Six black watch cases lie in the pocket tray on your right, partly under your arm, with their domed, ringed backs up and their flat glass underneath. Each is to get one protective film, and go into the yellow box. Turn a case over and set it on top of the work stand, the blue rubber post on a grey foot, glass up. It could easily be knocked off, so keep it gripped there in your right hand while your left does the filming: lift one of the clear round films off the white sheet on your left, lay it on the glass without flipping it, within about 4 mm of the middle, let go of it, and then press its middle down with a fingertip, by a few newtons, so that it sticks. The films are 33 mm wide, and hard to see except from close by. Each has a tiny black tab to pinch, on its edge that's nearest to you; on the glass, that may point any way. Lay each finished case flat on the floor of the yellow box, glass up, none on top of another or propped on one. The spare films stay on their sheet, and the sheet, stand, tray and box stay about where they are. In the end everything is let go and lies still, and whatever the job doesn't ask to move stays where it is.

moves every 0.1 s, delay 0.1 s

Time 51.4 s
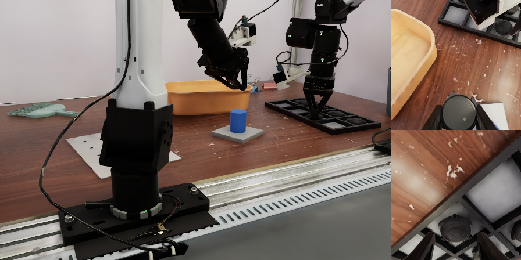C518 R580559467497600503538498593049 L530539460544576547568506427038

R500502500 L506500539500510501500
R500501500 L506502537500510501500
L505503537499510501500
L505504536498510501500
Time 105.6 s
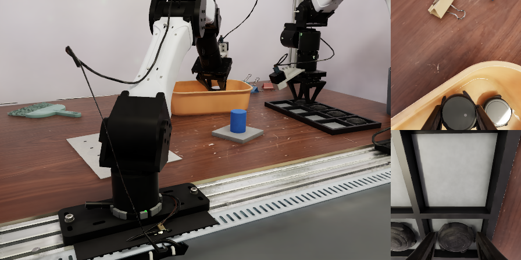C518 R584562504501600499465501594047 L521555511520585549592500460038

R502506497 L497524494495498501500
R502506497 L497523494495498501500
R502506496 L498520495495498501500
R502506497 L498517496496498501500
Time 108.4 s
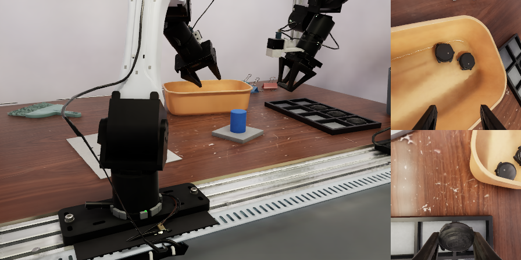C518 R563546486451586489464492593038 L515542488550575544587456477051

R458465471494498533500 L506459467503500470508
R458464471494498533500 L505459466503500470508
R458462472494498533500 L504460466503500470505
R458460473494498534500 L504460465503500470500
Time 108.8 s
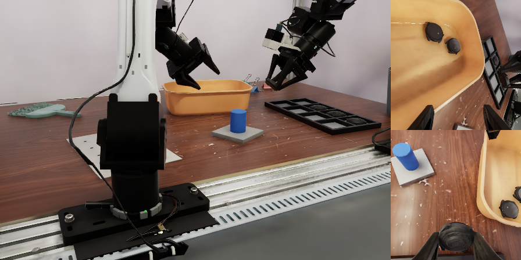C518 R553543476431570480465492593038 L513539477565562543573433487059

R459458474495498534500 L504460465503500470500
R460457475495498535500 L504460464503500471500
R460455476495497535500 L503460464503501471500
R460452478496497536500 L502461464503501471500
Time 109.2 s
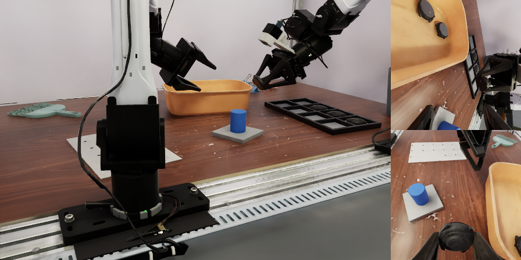C518 R542540465417548474467493594038 L512536465577546544552415496059

R461449479497497536500 L502462464503501472500
R464450481498498534500 L502464466504501474500
R472455485499498529500 L503464474506502480500
R476456485500498527500 L511465483507502480500
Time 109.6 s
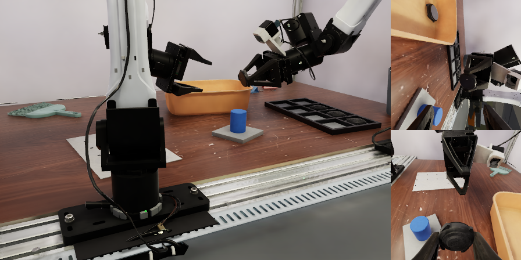C518 R532535458408526470467494594038 L510533455584528546528404506059

R481456487501499526500 L518467489507501481500
R486458490503500523500 L520471490507501483500
R493463495504501518500 L520473495508502487500
R498468499505502513500 L517475498508502491500
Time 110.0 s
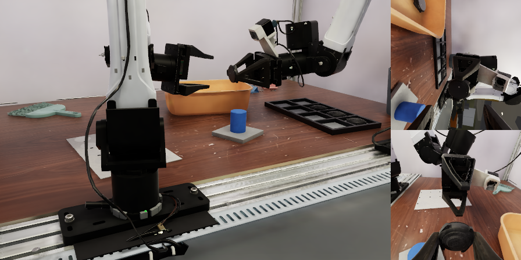C518 R525531453406509466465493593038 L513529452587514548511401509059

R501474502505503510500 L515478499508502493500
R501480502504503507500 L514482498507501495500
R501482503504503506500 L513487498506500495500
R501483502503503506500 L513489497506500496500
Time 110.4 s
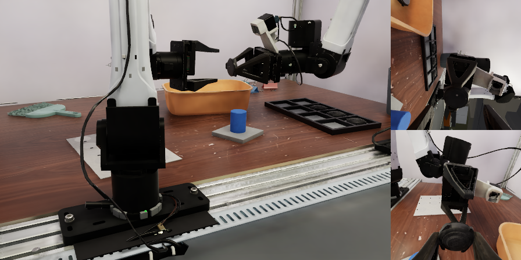C518 R525528453406505466465490593038 L517526453588506548503400507059

R501484502503503505500 L511489497506499496500
R501486502503502505500 L508489496506500498500
R501490501502501503500 L506488495507500499500
R500496501 L504489495507500500500
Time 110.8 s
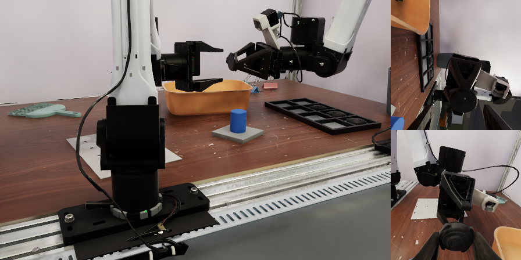C518 R525524453405501468468487594038 L519526454588503548499400508059

L505491494506500500500
L505492494506501500500
L505493494505501501500
L504493495505501501500
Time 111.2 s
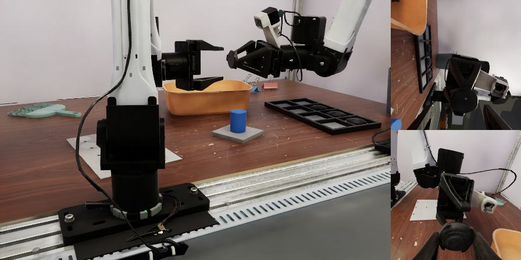C518 R525524454405501468468486594038 L520525454587502549499400506059

L502494497504500501500
L501493497504500501500
L500493499504500501500
L500494499503500500500
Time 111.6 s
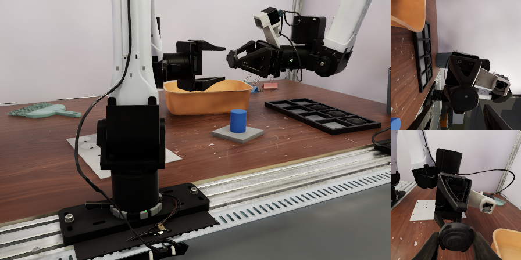C518 R525524454405501468468486594038 L520525453588501548499400505059

L500497500
hold
hold
hold
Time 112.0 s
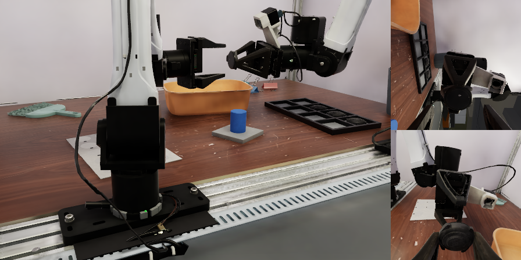C518 R525524454405501468468486594038 L520523453588500548499400502059

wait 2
R500499500501500501506 L506501502
L512501503
L515500505
L514500507
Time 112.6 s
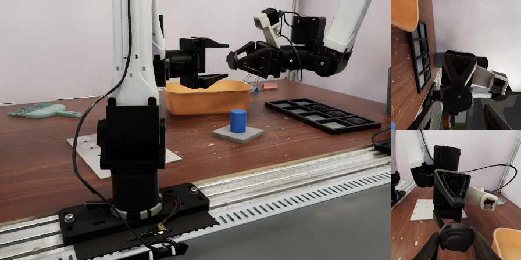C518 R525524454405501468468487594038 L523523452588500547499400502059

L510500509
L509500511
L506501510
L503503509
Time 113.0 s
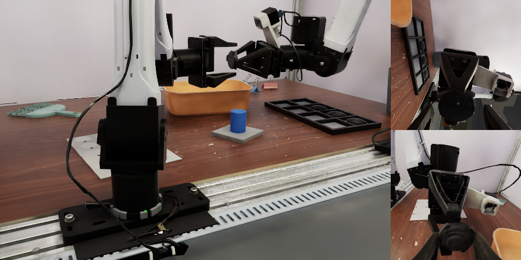C518 R525524454405501468468486594038 L527523453588500547499400501059

L500505508498499500495
L499505507498499500495
L499504507498499500492
L499503506498499500492
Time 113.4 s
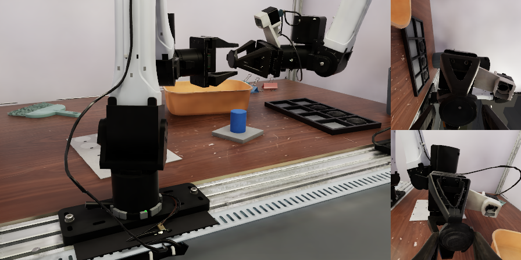C518 R525523454405500468468485594038 L527523454588500548499400501054

R500502500 L499503505498500500492
R500502500 L500503503498500500492
L500503502498500500492
R500502500 L500502500499500500492
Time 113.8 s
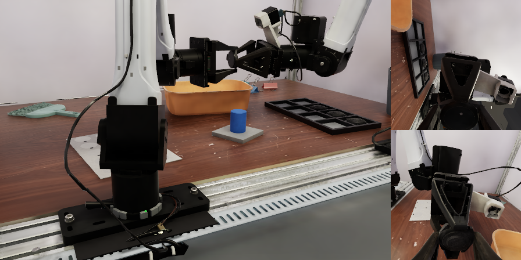C518 R525523454405500468468485594038 L527523455588500548499400501042

L500502500499500500492
L500502500499500500495
L500502500499500500495
R500502500499500499528 L500502500499500500506
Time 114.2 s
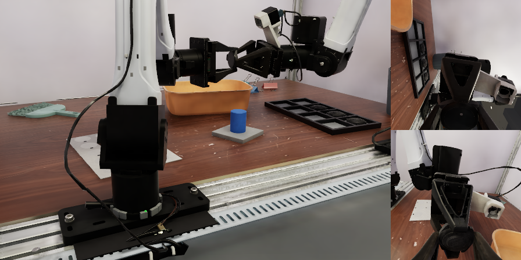C518 R525523454405501468468485594038 L527523455588500548499400501040

R500502500499500499528
R500501500500500499518
L500497499
L500497499
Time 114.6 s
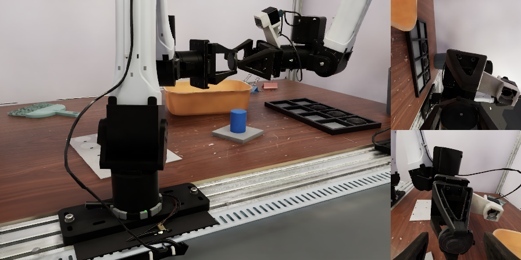C518 R525523454405501468468485594065 L527524455588501548499400504040

L500497499
R512501504 L500497499
R524500508 L500497499
R532511503499497497500 L491497496501500501500
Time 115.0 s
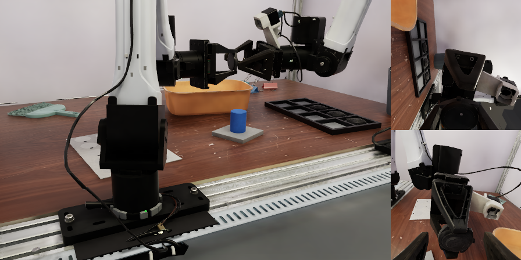C518 R526525455405502469469487594065 L527524455588501548499400504040

R534519494498493496500 L483498493501500502500
R526520486499490496500 L482498491
R521526480499488495500 L488500490499500507500
R517534478498488493500 L497504488497501511500
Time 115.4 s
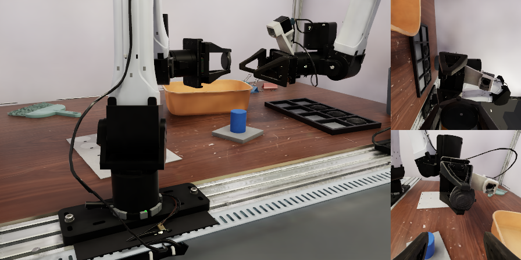C518 R535530456406505467467491594065 L523524455586502550500400504040

R516543476496487490500 L502506488495501514500
R513534482496490491500 L501508491495501512500
R513533482496490492500 L502513493492500516500
R514536481496490491500 L504516493490499520500
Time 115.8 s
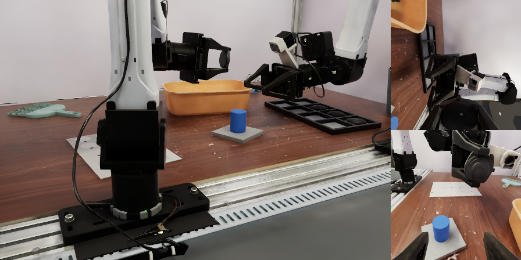C518 R538540451410512459458495591065 L522524453586513550511401507040

R512529484496492493500 L506515490489498524500
R510519488496494495500 L505515488489498526500
R506508492497495498500 L503520486487497528500
R505504493498496500500 L501523485486497529500
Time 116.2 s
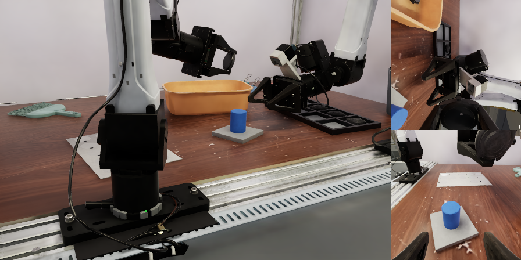C518 R541547448413517454454500589065 L525525452580533550530406515040

R504501495498496500500 L499523484485497529500
R503500496498497501500 L498520484486497529500
R503499496498497501500 L496518485487496529500
R501499498 L496516484487496529500
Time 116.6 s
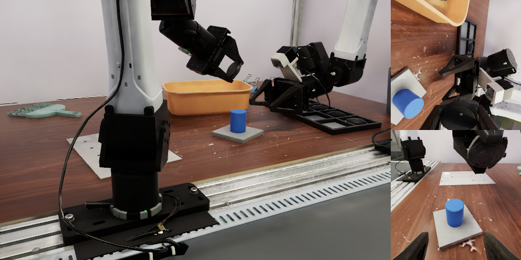C518 R541548447414517452452501588065 L527530449567559546553419527040

R500498499 L495516485487496529500
L494518485486496529500
L493521485485496530500
L492522483484495530500
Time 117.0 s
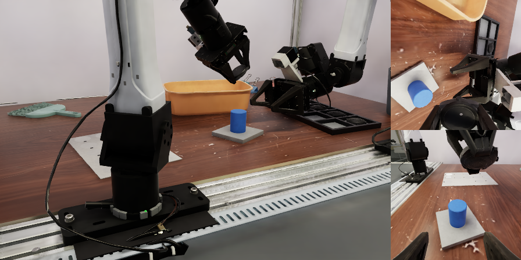C518 R542548446415516451450502587065 L530531447548577541570438535040

L491520483484495530500
L490518483485494530500
L488519483485494530500
L487520483486494529500
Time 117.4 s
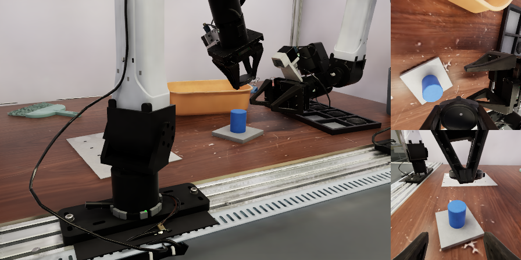C518 R542548447414516451450501587065 L532535444526591532583462542040

L485516484488494523500
L484514486491495518500
L484512489493495514500
L487511491494497512500
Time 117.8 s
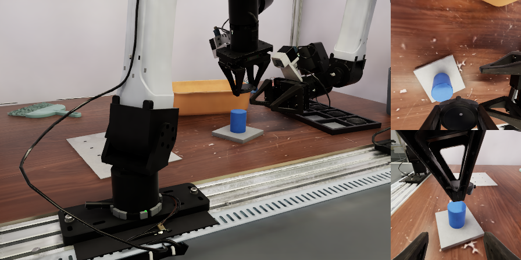C518 R542547447414516451450501587065 L531539442508597525586481547040

L490512493494498511500
L491512493494498511500
L492509493495498509500
L492506493495498507500
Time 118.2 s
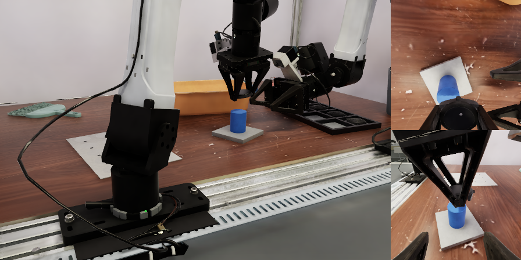C518 R542547447414516451450501587065 L530542442500597522587489549040

L492503492496499506500
L493502493496499505500
L493503493496499505500
L493503493496499505500
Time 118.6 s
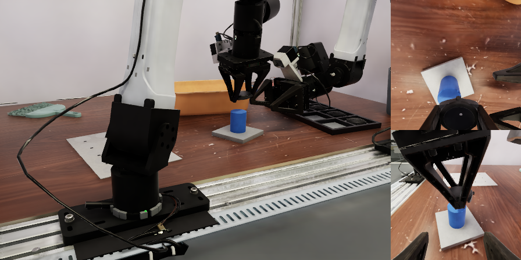C518 R542547447414516451450501587065 L530543442498598521586490549040

L494503494497500504500
L495502495498500503500
L497501497
hold
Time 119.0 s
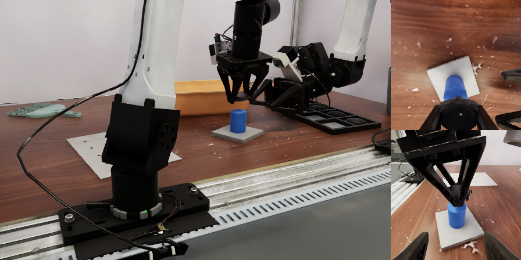C518 R542547447414516451450501587065 L529543441495598519586495550040

hold
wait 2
L501506500499500500504
L501511499498500501500
L501516499497500502500
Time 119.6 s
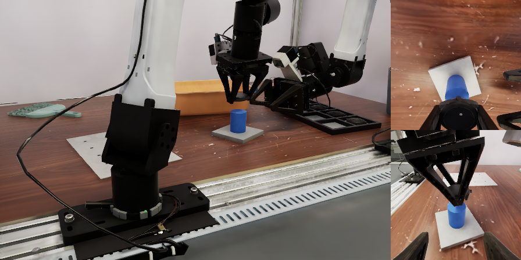C518 R542548447414516451450501587065 L528544440494598518586496550040

L501518499496500502500
L500517499496500502500
L499515500497500501500
L500510500
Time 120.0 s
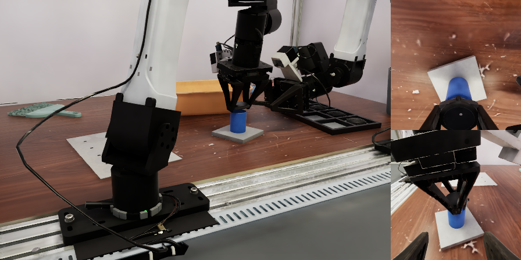C518 R541548447414516451450501587065 L528548440491599514587500550040

L500506500
L500505500500500500526
L500505500500500500526
L500505500499500500517
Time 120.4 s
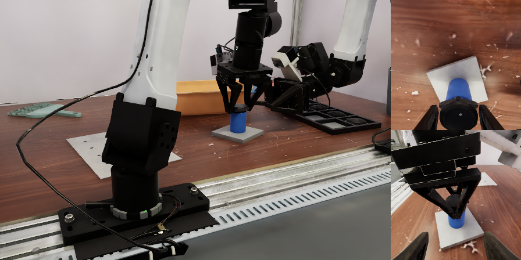C518 R541548447414516451450501587065 L528549440491599514587501550056

L499505499
L499505499
L499503499
L500491501503500498500
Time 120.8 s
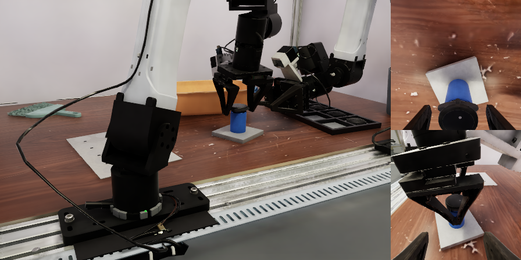C518 R541548447414516451450501587065 L528550440491599513587501550065

L501480502506500496500
L497467502510500494500
L493453502515500493500
L479460501517499497500
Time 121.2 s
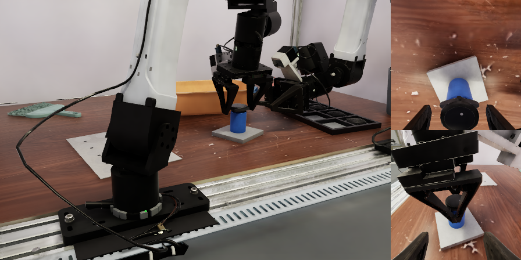C518 R541548447414516451450501587065 L528547439493598516587498550065

L465474500517499502500
L454490499515498506500
L465495503511499506500
L468492506513500506500
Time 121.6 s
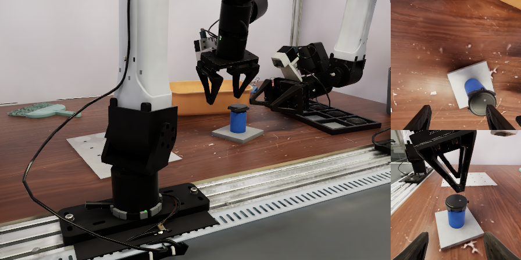C518 R541548447414516451450501587065 L518542436491596527585493552065

L467490508515501506500
L457492504516500507500
L466489506514500506500
L468489508515500506494
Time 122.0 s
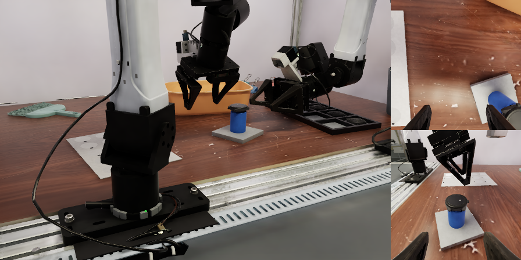C518 R541548447414516451450502587065 L506544434484592535585495552065

L466491508516500507494
L457494504516500508488
L467490506514500507488
R495501497 L468487509515501507488
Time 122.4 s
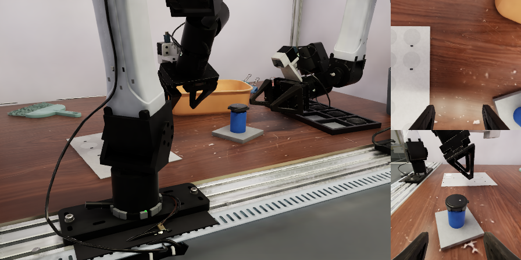C518 R541548447414516451450502587065 L495546432477588543584496553053

R489502493 L466488510516501508488
R484502492 L456492505516500509488
R487499493 L468490507514500508488
R484496495 L472495510515501508488
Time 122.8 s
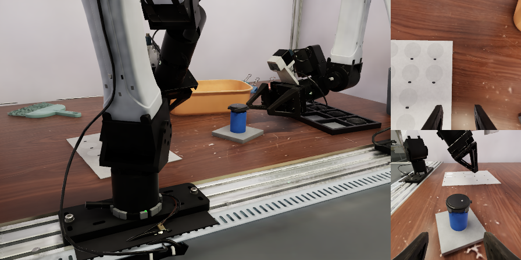C518 R539550444415517450450504586065 L483548430470582550584497555035

R481496495502502502500 L474501512516502508488
R479497492 L471507508516501508488
R483497494 L477499511516501507493
R486496497502502502500 L488494518517502506500
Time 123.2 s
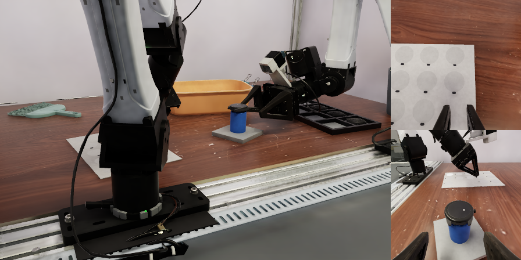C518 R534550441415517449449504586065 L474555428465577554583500555018

R488496499502502502500 L494492520516502505500
R489496498 L496496517514501504500
R491497498 L497498515512500503500
R492498498 L497496514511500502500
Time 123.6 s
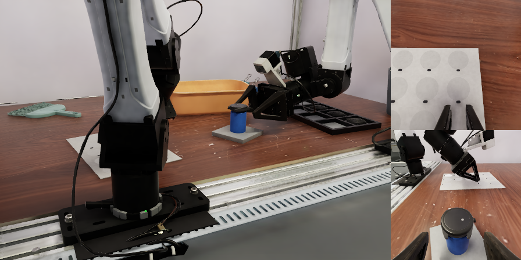C518 R531550440415517450450503587065 L472558429463571560584499554017

R493498499 L498493514510500502500
R492497498 L498489513509500502500
R492497497 L498488511508500501500
R491497496 L499488510507500501500
